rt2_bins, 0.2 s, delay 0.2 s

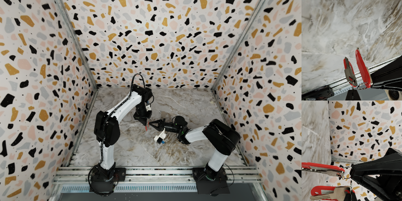R 260 53 163, 23 97 -4, -10 7 99, 1. L 253 90 173, -27 -19 -95, -25 -93 25, 2. Camera -144 77 874, 64 -3 -76, -1 -100 3

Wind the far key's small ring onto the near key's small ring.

0 128 128 128 128 128 128 255 128 128 128 128 128 128 255
